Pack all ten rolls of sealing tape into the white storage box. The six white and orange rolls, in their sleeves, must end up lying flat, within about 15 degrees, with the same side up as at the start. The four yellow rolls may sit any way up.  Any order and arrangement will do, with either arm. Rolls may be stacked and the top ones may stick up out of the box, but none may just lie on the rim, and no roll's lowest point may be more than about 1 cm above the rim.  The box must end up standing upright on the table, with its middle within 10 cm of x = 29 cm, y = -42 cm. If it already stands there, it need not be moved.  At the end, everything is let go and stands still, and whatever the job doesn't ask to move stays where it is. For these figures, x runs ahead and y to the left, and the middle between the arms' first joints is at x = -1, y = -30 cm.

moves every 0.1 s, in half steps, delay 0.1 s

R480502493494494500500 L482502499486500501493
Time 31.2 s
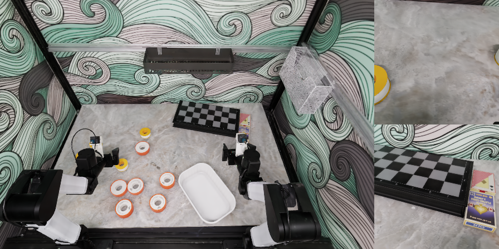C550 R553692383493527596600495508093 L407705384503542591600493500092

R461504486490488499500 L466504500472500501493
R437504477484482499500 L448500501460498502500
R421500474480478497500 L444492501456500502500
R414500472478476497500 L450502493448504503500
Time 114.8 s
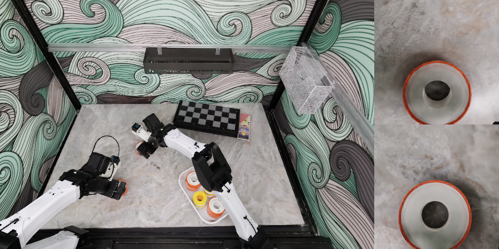C550 R449711392450581529549499587091 L423708339511594533595500470091

hold
R486514507 L504522506
R471530512500498502500 L509542514
R463544516 L511560519
R464554510 L513562527
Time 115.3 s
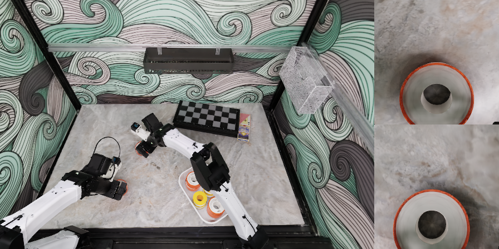C550 R446715395449581530549499587091 L424714339510594531595500469091

R468542504 L514546531
R474526501 L512530531508500498500
R484506499 L509512526508500498500
R490496499 L509504518
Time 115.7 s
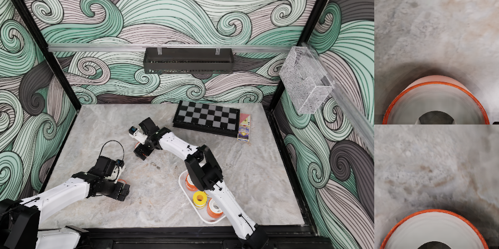C550 R442722396449581529549500587091 L425721342511594532595500469091

R496494496 L507502510
R498496496 L504504504
R498498494 L504504500
R498498494 L504506498
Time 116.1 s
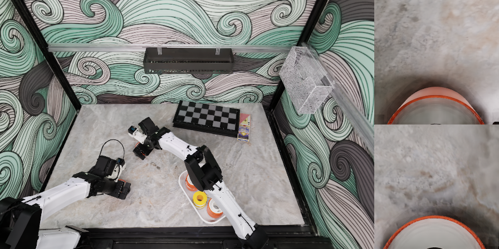C550 R442721397448581529549499587091 L425720344511593534595500469091

R498500494500500500467 L502504498498500500467
R500500496500500500467 L502502500498500500467
R500500496500500500482 L502500500500500500482
R502500498500500500492 L500500500500500500491
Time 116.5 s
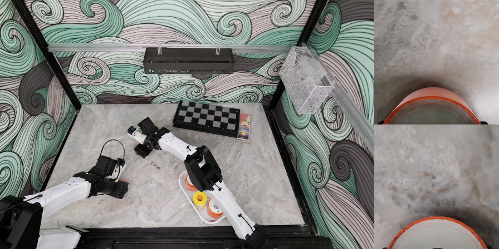C550 R441721396448581529548500587067 L425721343511594533595499469068

R502500500500500500492 L500500500500500500492
R502500500500500500492 L500500500500498500492
R504484498 L500482500
R504466498 L500464498
R510438491 L498432498
R515408487 L498400502
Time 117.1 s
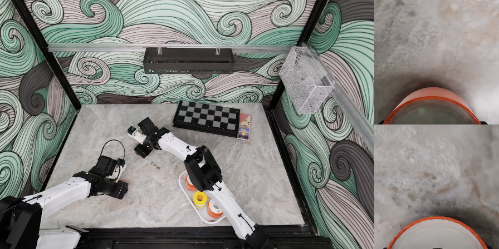C550 R441721396448581529548500587067 L425720343511594532595499469067

R527380477 L498380502
R531352472 L496380494
R531348474506500506490 L491400482494500502490
R529362476506500506490 L491416476490500505490
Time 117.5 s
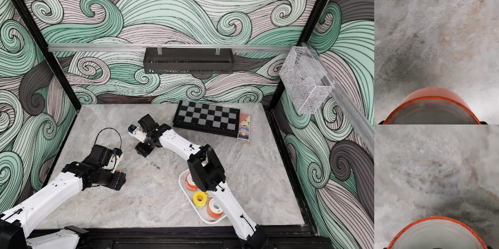C550 R446708391450582527548501587067 L426700346512592536595499469067

R521408485504500504490 L491448476490500505490
R517454489 L491470478494500502490
R514478493 L493486484
R510482495 L493488488
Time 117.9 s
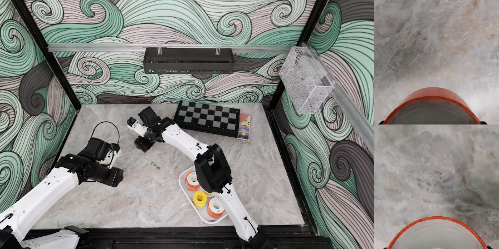C550 R447700390449581528548500587066 L426695344511594532595499469067

R508476500 L496486494
R506474502 L498486498
R504472502 L498488500
R504472504 L500490502
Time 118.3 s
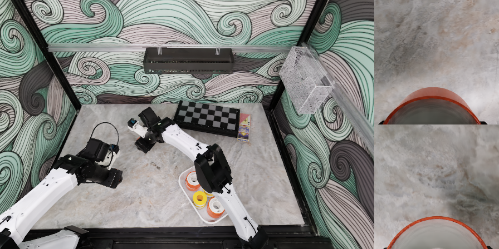C550 R448700389450582527548501587066 L425694343511594532595499469067

R502474502 L500492504
R500478502 L502494504
R498488502 L500496504
hold
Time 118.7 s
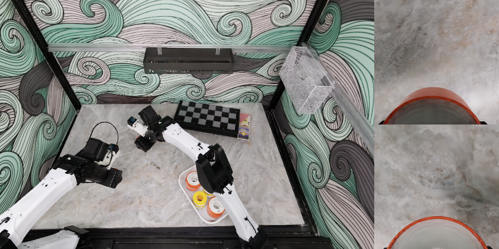C550 R448697389449581528548500587066 L425694343511594533595499469067

R498504502
R498504502
R498504500
R498504500
R498504500
R498504502
R498504500
R498504500
R498504500
R513504489
R529504480
R552504465
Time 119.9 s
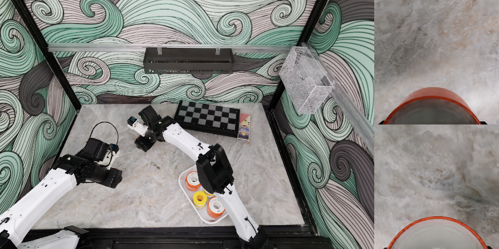C550 R449699387450582527548500588066 L425693343511594533595499469067

R562484463
R564466465508502508490
R562462469511502509490
R560470467511500509490
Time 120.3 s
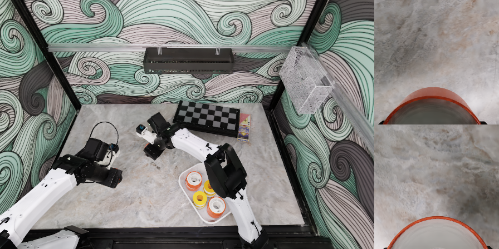C550 R460700380452584526549501587066 L425693343511594533595499469067

R562482465506500508490
R564490463504500506490
R564490463504500506490
R566490460504498506490
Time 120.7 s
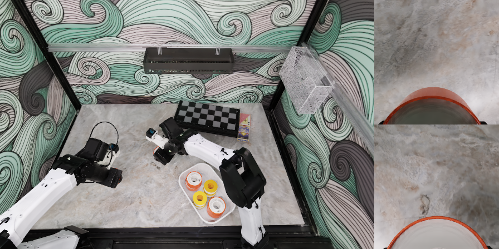C550 R471698373451583527549500587066 L425693343511594533595499469067

R566490458504498506490
R566492456504498504490
R566494456
R566496454
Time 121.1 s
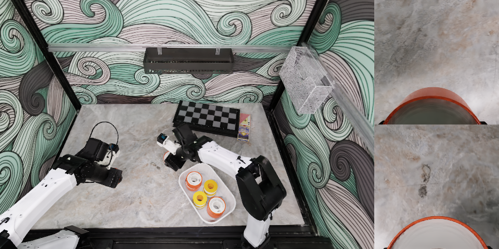C550 R483697365450582529550500587066 L425693343511594533595499469067

R568500454
R570502452
R569504450
R569508448
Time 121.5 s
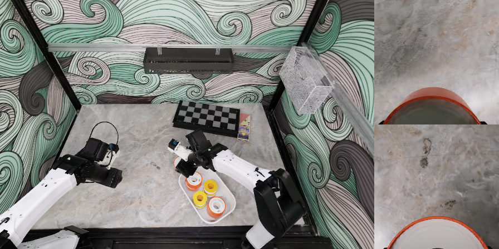C550 R494696359450581530550499587066 L425693343511594533595499469067

R567514448
R554538455
R538558464
R519564477 L520500497
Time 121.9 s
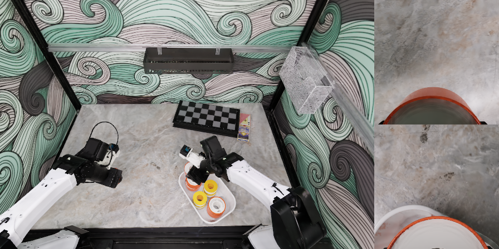C550 R505699351449581530550499587066 L425693343511594533595499469067

R505556490 L540500492
R498532500 L563500487
R496522502 L573500488
R500518498 L576500490498490500490
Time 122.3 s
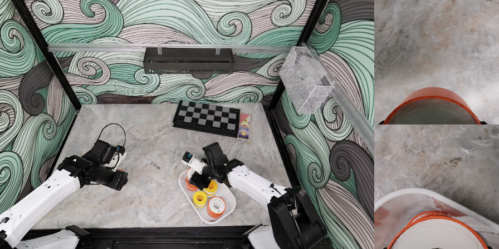C550 R505704351449580530549498587067 L435693340514594532593498463067

R502518496 L574502492498488500490
R504520492496500498514 L572502492498486502490
R504522492494500498514 L572502492500486502490
R504520492494500498511 L572502492500484502490
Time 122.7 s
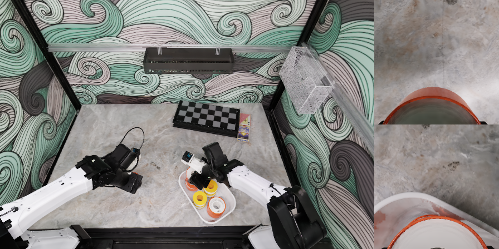C550 R505704351448580531549498587074 L447693337515594530592497462067

R504514494 L572504492502484502490
R504494496 L572504492502486502490
R502474498 L572504492502486502490
R512446495 L572504494502486504490
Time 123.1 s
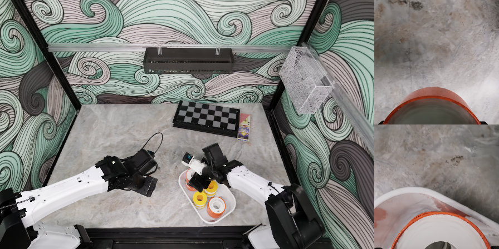C550 R506706350449581529549500587079 L463693334516594530592497462067

R520418497500498498500 L574504494502488504490
R544414498502496496500 L572506492502488504490
R564432491500494494500 L568508490500488506490
R581468478493492490500 L565508489500490506490
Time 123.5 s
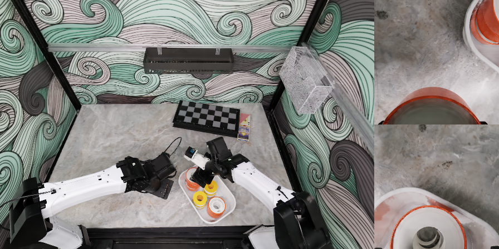C550 R511695353449580531550498587079 L478692332517594531593495463067

R585490470489490489500 L565510489500490508490
R583492470491488488500 L563512487501490510490
R579486474495486490500 L563514487501490510490
R577482476498484492500 L561514487501492512490
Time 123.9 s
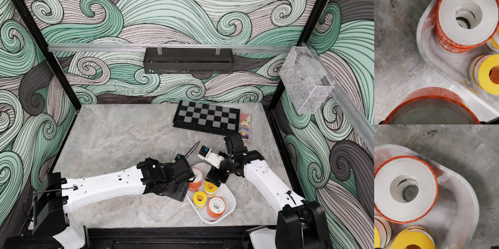C550 R524696351454584527550500587079 L490691329518594530593494463067

R575480476498484492500 L559516487501492512490
R575482476498484492500 L559516487501492512490
R575486474496484492500 L557518485501492512490
R575490474494484492500 L557520485501492514490
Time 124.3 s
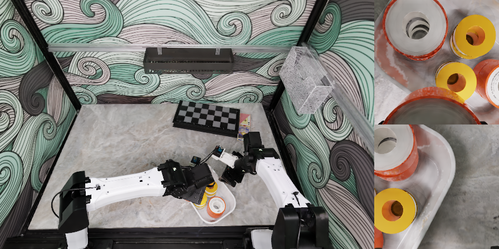C550 R540694350457586526548497588079 L507691326519593530592493462067

R575494472492482492500 L555522487503492514490
R573494472492482492500 L555528487503492516490
R571492472492482492500 L551534487503494516490
R565492473492484494500 L547544487501494516490
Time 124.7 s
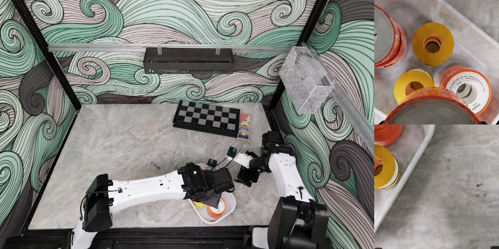C550 R554694349460589524545496589080 L521691324520593530592492462067

R555492473492484494500 L538552490501494518490
R537494472490486497500 L520550493503492518490
R523494475492488496500 L504556498503492518490
R517494475490490497500 L492556498503494516490
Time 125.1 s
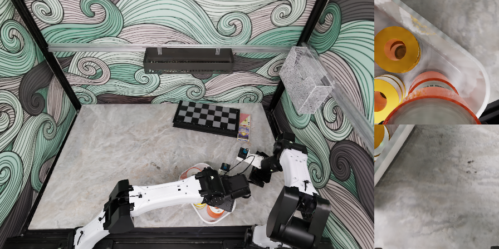C550 R562694349461589523542495591080 L530695322520593529592492462067

R515494477490492497500 L492554502503494514490
R515494479490494497500 L496554504505494514490
R511494479490496497500 L496556504505494514490
R505494480490498499500 L496554504505496512490
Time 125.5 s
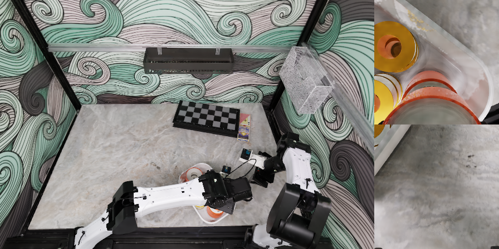C550 R565694348461590522539495592080 L530698321518594529593494463067

R501494482490498499500 L494546504505496510490
R501494482490498499500 L492542506504496508490
R501494482490498499500 L486550505505496512490
R499494482490500499500 L484548505505496512490
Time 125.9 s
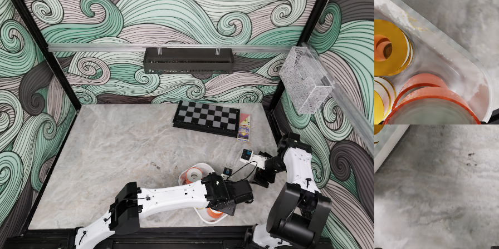C550 R565694348462590521538495592080 L532701321518594529593494463067

R499496484492500500500 L484538505505496512490
R497498486492500500500 L484532505505496512490
R499500490 L484530505505496512490
R500500496 L484530505505496512490
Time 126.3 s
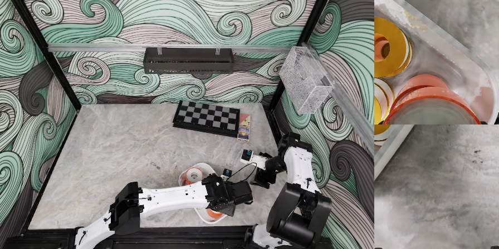C550 R565693346462591517538498592080 L532703321518594529593494463067

L484530505505496512514
L484530503503496512514
L484528503501496510510
L486520501500498508500
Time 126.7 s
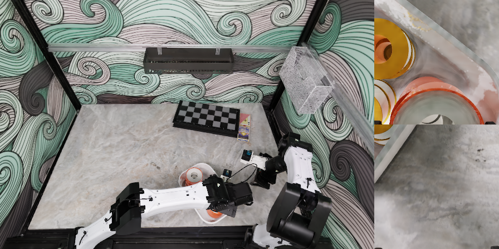C550 R565693345462591517538499592080 L531704321516594531593496464079

L492510498
hold
hold
hold
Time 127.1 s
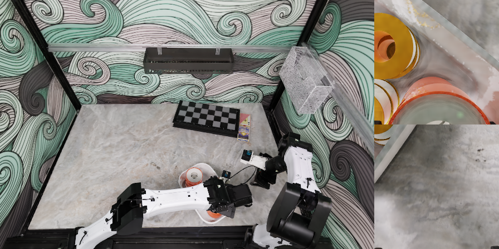C550 R565693345462591517538499592080 L530706321513594532593499465080

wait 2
L500486500
L500472500
L500442500
L500418500
L482414495
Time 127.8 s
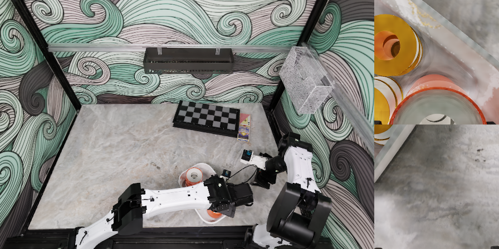C550 R565693346462591517538499592080 L530703321513594532594499465080

L459424488
L439442483
L437428481
L461422486501500490500
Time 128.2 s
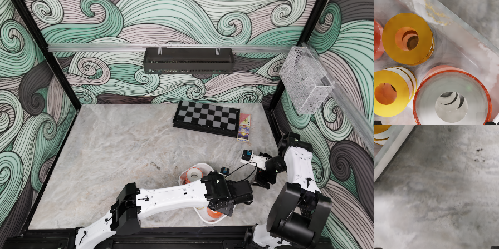C550 R566693346462591517538499592080 L523697320507595531593504464080

L484432493501500486500
L498452498501500488500
L500470498500500492500
L500472500500500492500
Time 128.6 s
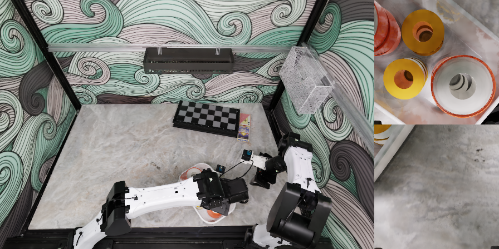C550 R566693346462591517538499592080 L522691319510594531593502464080

L500472500500500492500
L500474500500500492500
L500474498500500494500
L500480498
L502490498
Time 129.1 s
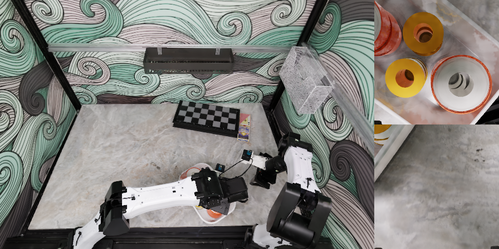C550 R566693346462591517538499592080 L521688319512594532593500464080

hold
hold
L504498498
hold
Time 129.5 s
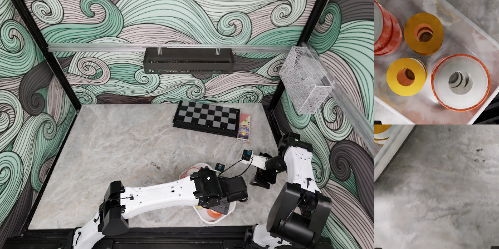C550 R566693346462591517538499592080 L521688319513594531593500464080

hold
L500504500
L500506500
L500506500
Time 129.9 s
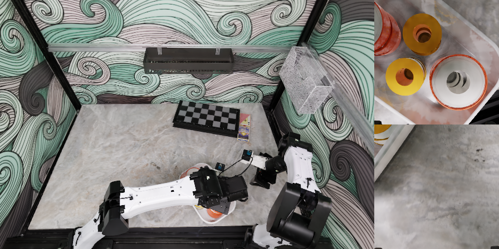C550 R566693346462591517538499592080 L522687319513594531593499464080

L500506500
L500506500
L500504500
L500506500
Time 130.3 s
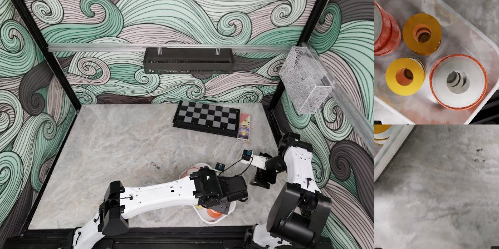C550 R566693346462591517538499592080 L522687319513594531593499464080

L500504500
L500504500
L500504500
L500504500
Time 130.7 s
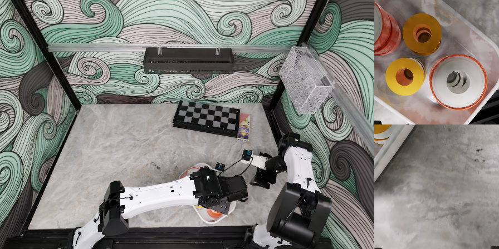C550 R566693346462591517538499592080 L522687319513594531593499464080

L500504502
L500504500
L500504500
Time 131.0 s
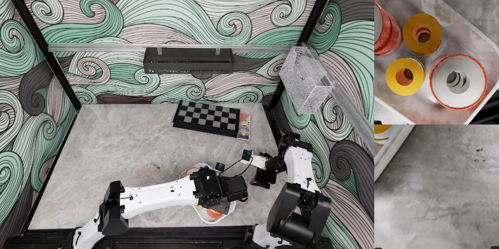C550 R566693346462591517538499592080 L522687319513594531593499464080

L500504500
done
